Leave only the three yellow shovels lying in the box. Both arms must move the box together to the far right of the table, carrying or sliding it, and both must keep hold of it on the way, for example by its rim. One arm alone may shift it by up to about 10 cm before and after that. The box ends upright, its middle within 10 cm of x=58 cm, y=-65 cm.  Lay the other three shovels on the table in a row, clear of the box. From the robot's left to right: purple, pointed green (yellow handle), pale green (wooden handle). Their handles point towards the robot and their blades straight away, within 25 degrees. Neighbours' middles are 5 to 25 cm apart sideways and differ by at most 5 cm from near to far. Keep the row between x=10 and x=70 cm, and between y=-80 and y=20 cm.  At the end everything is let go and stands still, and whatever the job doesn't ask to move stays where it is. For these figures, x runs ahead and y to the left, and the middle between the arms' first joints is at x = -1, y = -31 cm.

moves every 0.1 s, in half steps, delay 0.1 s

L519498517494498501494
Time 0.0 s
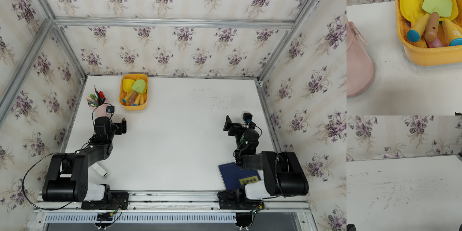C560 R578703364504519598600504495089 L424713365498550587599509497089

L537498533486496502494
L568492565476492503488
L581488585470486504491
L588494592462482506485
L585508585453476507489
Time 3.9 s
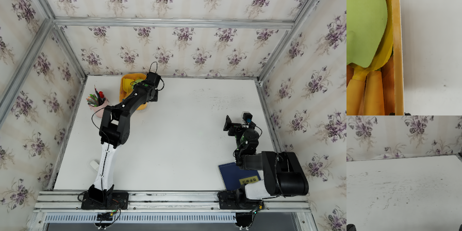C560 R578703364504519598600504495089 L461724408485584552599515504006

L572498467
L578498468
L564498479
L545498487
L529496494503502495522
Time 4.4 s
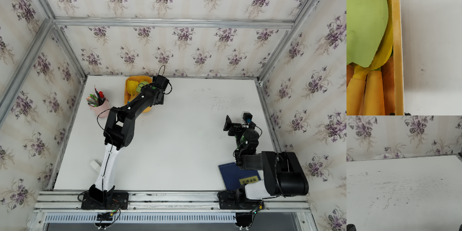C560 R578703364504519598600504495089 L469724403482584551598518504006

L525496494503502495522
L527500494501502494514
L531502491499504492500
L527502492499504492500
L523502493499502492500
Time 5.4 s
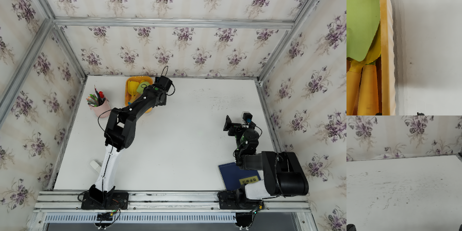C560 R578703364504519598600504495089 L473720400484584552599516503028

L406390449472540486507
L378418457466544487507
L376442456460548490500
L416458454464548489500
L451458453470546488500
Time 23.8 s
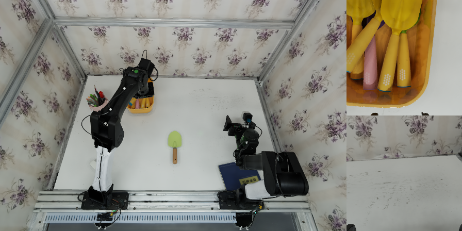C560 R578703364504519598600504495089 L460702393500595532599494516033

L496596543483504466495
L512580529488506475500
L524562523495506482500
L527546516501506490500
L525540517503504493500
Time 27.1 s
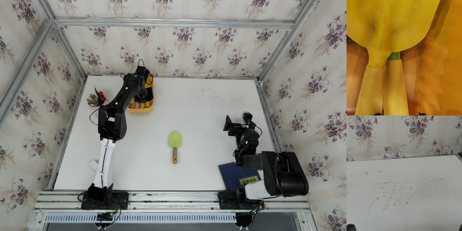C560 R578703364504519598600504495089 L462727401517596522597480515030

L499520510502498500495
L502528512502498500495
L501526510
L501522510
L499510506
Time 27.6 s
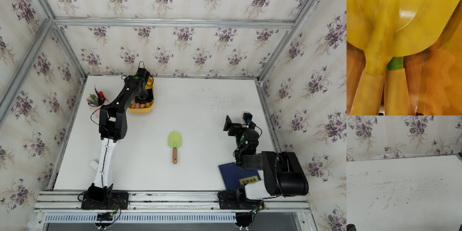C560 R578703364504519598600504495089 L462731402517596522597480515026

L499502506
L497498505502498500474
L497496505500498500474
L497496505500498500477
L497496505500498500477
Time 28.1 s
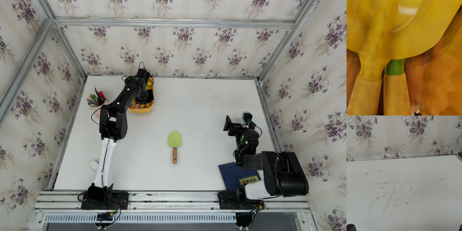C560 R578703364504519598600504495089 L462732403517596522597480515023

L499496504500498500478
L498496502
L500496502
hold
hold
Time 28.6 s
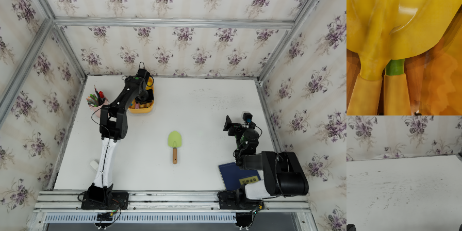C560 R578703364504519598600504495089 L462732403517596522597480515023

hold
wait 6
L500486502499500490490
L500474502495498481490
L502460502492498463490
L502448502493496451490
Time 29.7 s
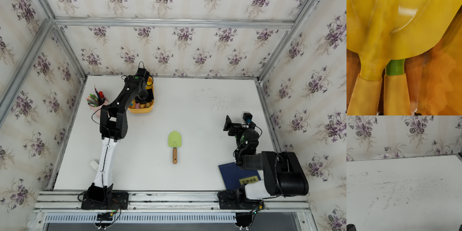C560 R578703364504519598600504495089 L463731403520596520596476516023

L504442501493496440490
L506440501495494436490
L512432498496494434490
L515428494498492434490
L521416489498492432490
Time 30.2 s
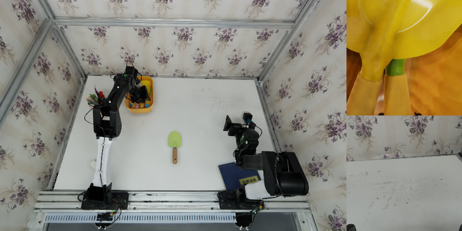C560 R578703364504519598600504495089 L462727403550585515582448524023

L524410482496490432490
L523398474495492438490
L520386471494492444490
L520374469503498467490
L518364469516502487490
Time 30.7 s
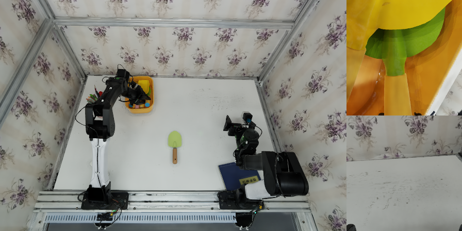C560 R578703364504519598600504495089 L465720398573567513559428537023

L513370476527506504490
L511384476532508511490
L506420485526506510479
L504456487517506508484
L501480492511506504484
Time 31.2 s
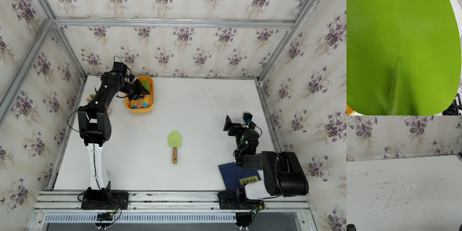C560 R578703364504519598600504495089 L466703395572566520560426529016

L499486492508504503484
L499484492508504501490
L501484492506504501490
L501478494508504501490
L502472498510504501490
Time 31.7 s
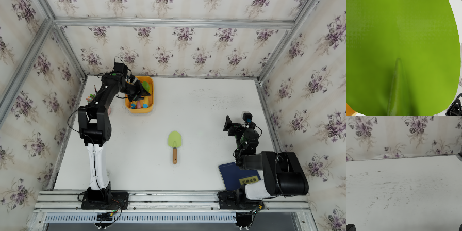C560 R578703364504519598600504495089 L466705395571568519562427529016

L502476498508502499490
L500486500
hold
L500508502
L502508500
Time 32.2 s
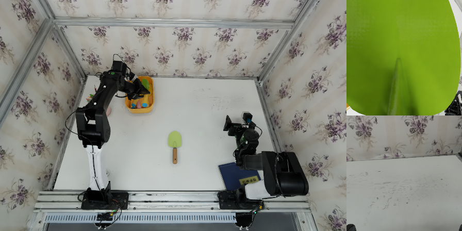C560 R578703364504519598600504495089 L466700394571567521562426524016

L502508500
L500506500
L500504502
L500504502
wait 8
L505506477499502510490
L509508452501504518490
L515512411501508536490
L519498380507514549490
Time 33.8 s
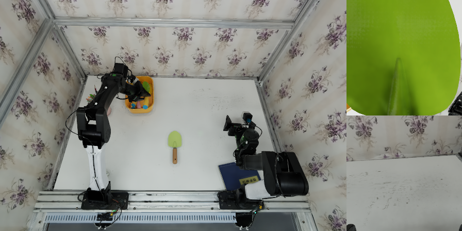C560 R578703364504519598600504495089 L467705390569570518565429527017

L518480364517518562490
L513478357522518568490
L503492354519516574490
L495508355517514576490
L489520358514510579490
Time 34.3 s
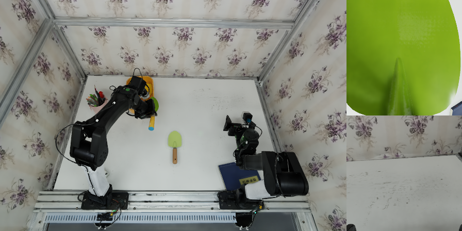C560 R578703364504519598600504495089 L477703361545588513588454510017

L483526357512506579490
L474548377512502571490
L467570398513498563490
L457596442513492547490
L459608484515488530490
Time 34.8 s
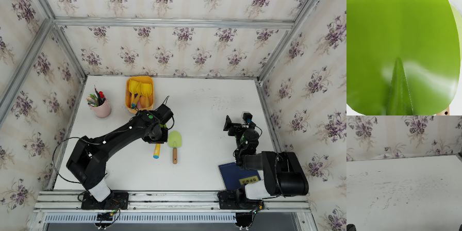C560 R578703364504519598600504495089 L482713331511599511599490494017

L468596513516488516490
L477586522516490512490
L485564520515492508490
L487550520513494506490
L482530515511494506490
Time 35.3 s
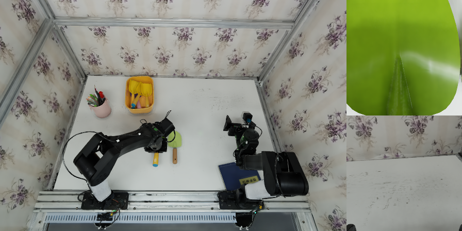C560 R578703364504519598600504495089 L480731330504599514600497496017

L479518509509494509490
L476508503508494511490
L474508502506494511490
L470508500506494513490
L470508500504494514490
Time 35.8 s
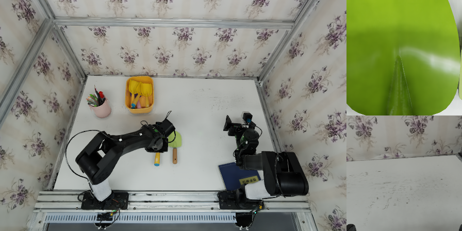C560 R578703364504519598600504495089 L481733331506599516600495497017

L473506498504496512490
L482502501503496508490
L488500498
L494498499
L498496498
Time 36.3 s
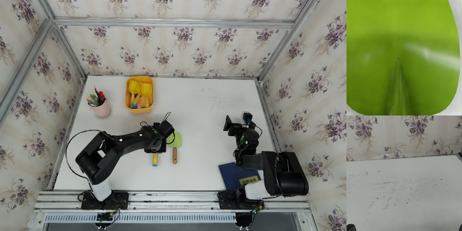C560 R578703364504519598600504495089 L477734331500598518600500499017

hold
hold
hold
hold
hold
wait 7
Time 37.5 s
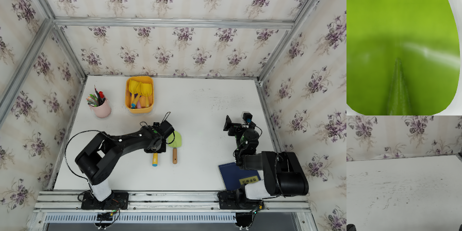C560 R578703364504519598600504495089 L477733332500598519600500499017

hold
L502500500498502500517
L502500500500502500517
L502500500500502500515
hold
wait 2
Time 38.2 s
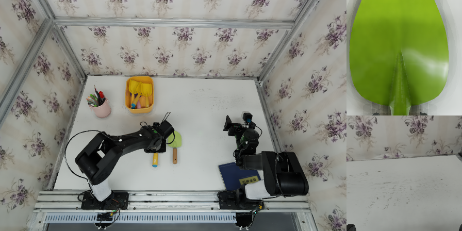C560 R578703364504519598600504495089 L477733332500598519600500499033

L499476504
L499452506500498500500
L500408514
L501376522
L484364543
L462372556500498502500
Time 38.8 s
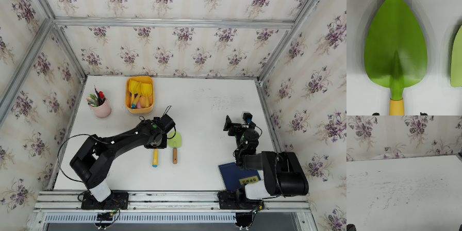C560 R578703364504519598600504495089 L479719335502598521600498500033

L435408578499496506500
L423438592499496508500
L419466607499496510500
L424486618499498510500
L427496624501500508505
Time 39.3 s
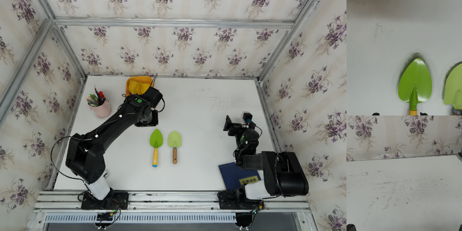C560 R578703364504519598600504495089 L467700354501596527600497507033

L428494628505500507505
L430490630507500505500
L432488629507500505500
L443494609505500503500
L453502590501500504500
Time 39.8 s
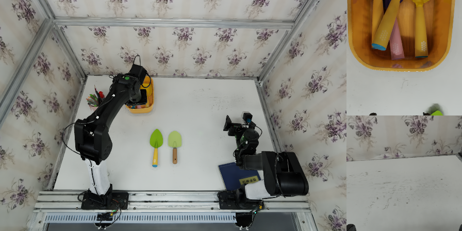C560 R578703364504519598600504495089 L453695380497594533599499512037

L471512549
L487516522494504503500
L494522503494504501500
L497518507
L497518508
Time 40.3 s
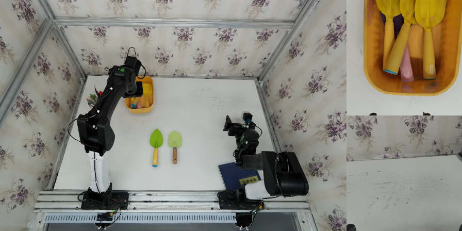C560 R578703364504519598600504495089 L448694388496594534599500513037

L497518508
L497518508
L497516508
L497510508
L499502506
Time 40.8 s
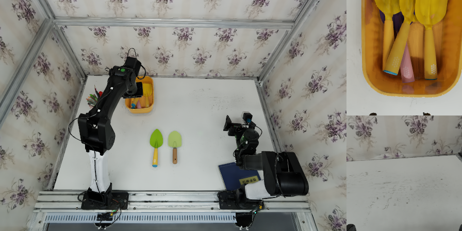C560 R578703364504519598600504495089 L448696388496595532599500512037

L501496506
L501494504
L500496502
L500496502
hold
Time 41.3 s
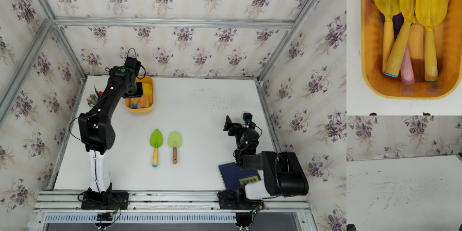C560 R578703364504519598600504495089 L448696389496595532599500512037

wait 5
L489516506496506501491
L477532511490512499491
L460558520484520500478
L451582523478526501482
L458598516476528500485
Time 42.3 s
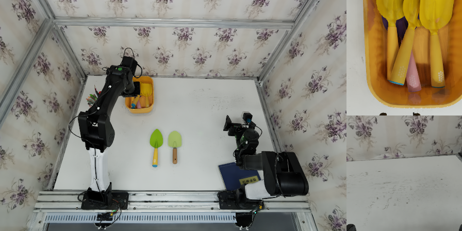C560 R578703364504519598600504495089 L444700392498595530600500507016

L468602515478528499494
L489586510486522498500
L504572512494516499500
L518554510498504498500
L525554504498496498500
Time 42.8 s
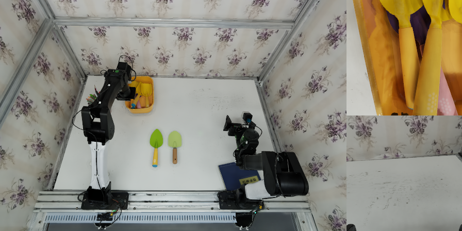C560 R578703364504519598600504495089 L437716396500598521600500496002

L534550499496484499500
L541546492494472499500
L549540489494466499500
L551534487494462501500
L545530487494460503500
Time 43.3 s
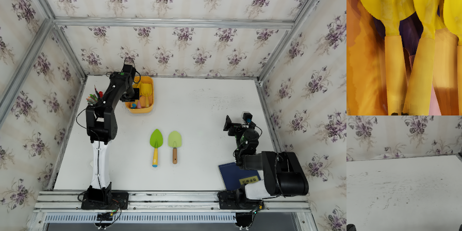C560 R578703364504519598600504495089 L442721397500598522600498506002

L541530488494458503500
L529530488492468503505
L514526486492478503505
L506520487492486503521
L506516489495492505520
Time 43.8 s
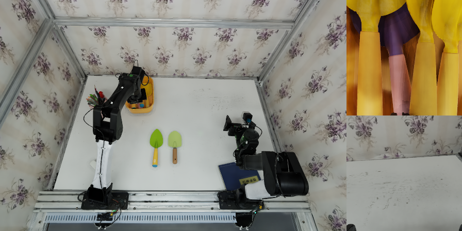C560 R578703364504519598600504495089 L449724397498598521597498523008

L508516489495494505529
L508518489495496505519
L504518489495496505510
L504518489495496505500
L505516491495498505500
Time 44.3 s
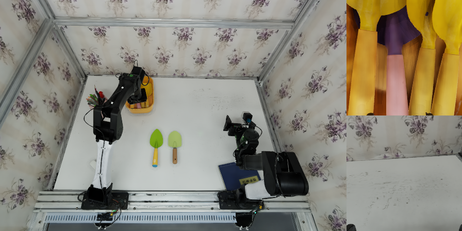C560 R578703364504519598600504495089 L449724397497598521597497525041

L505516491495498505500
L504516489495498505500
L503512490495498505500
L501508492
L499504494
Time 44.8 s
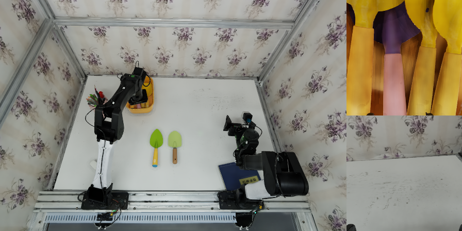C560 R578703364504519598600504495089 L450726397496598520597499525041

L497502496
hold
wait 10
L500490502
L500482502
L493480509
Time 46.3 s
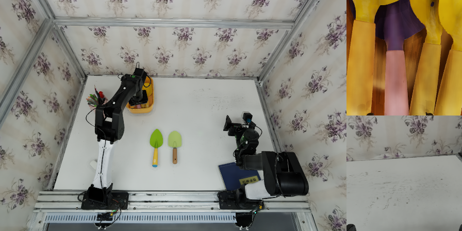C560 R578703364504519598600504495089 L450726396495598518597500526041

L486484516
L482496517498500500488
L480514513494500501488
L478526503492500501485
L479526497492500501492
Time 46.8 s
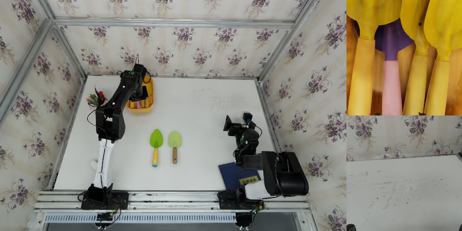C560 R578703364504519598600504495089 L450722400495598521596499526028

L483518496494500501500
L489516496
L489516496
L489516496
L489516496
L491516495
L493514495
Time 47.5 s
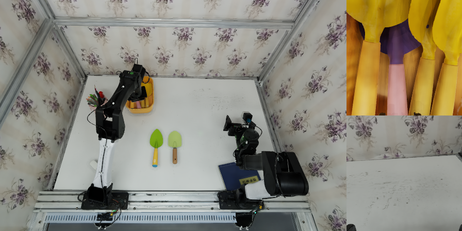C560 R578703364504519598600504495089 L448723400495598520596499527022

L495510497
L499506496
hold
hold
hold
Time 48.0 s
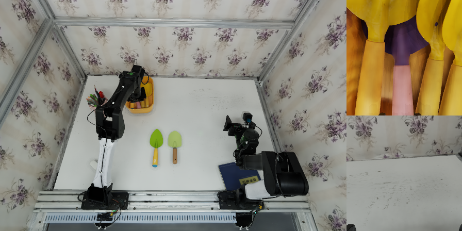C560 R578703364504519598600504495089 L447725399494598518596501526022

hold
L502498502
L502498502
L502496502
L502496502
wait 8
L500506502
L500514500
L498518500
L498520500
L501508504
L501502504
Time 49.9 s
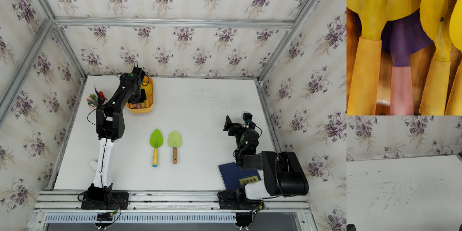C560 R578703364504519598600504495089 L447728399495598517596501526022

L504500501502502500505
L508500501502502500505
L510500501502502500507
L512502500
L510508497
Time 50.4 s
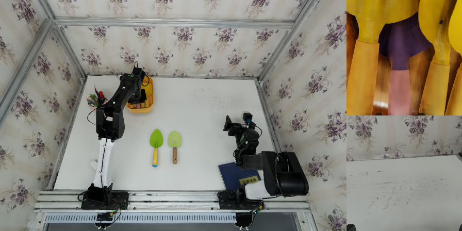C560 R578703364504519598600504495089 L447729399495598518596500526030

L507514495
L501516494500500500496
L498512498
L500502502
L505496503506500499500
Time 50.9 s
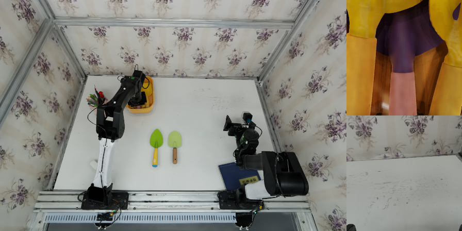C560 R578703364504519598600504495089 L447734398494599516596501526027

L507488505506500499500
L507488505506500499500
L507488505506500499473
L507488505506500499473
L503488504504500499479
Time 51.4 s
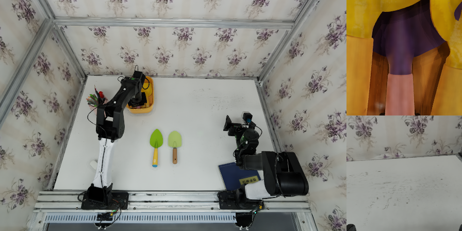C560 R578703364504519598600504495089 L447734398495598516596501526021

L501488504504500499479
L501488504504500499479
L501488504
L500488502
L500488502
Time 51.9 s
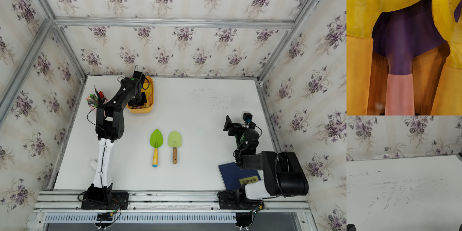C560 R578703364504519598600504495089 L447734398495598517596500526021

L500488502
L500490502
L500490502
L500490502
L501490504
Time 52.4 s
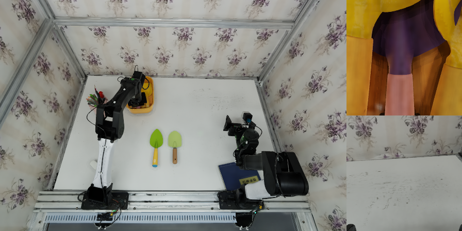C560 R578703364504519598600504495089 L447734398495598518596500526021

L500494502
hold
hold
hold
L504486501497500490490
L508474501495500481490
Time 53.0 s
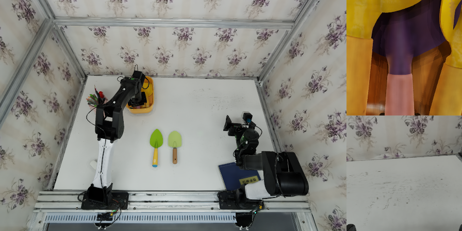C560 R578703364504519598600504495089 L447733398495598518597500526021

L515460504495498464490
L513458504493496453490
L512460502494494442490
L516462500495494436490
L523460495494494434490
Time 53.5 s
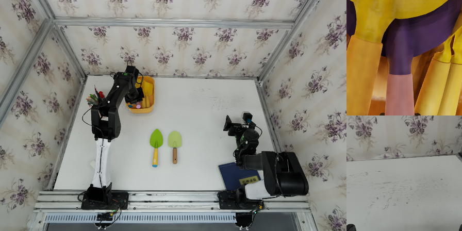C560 R578703364504519598600504495089 L449726399516597516593480529021

L531458489494494432490
L536456485492492432490
L540458480490490431490
L537450474489490439490
L534442471486492447490
